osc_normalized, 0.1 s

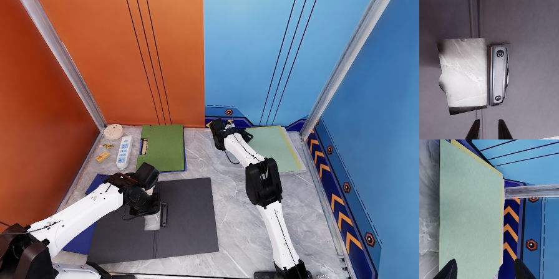R 554 -244 120, 48 -75 -46, 7 -49 87, 52. L 231 159 89, 8 -15 -99, 8 -98 16, 17. Camera -56 -40 835, 65 -2 -76, -2 -100 1

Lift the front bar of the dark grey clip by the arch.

[0.002, 0.002, -0.004, 0.004, 0.001, 0.000, -0.09, 0.001, -0.023, -0.009, 0.020, 0.020, -0.003, 0.65]
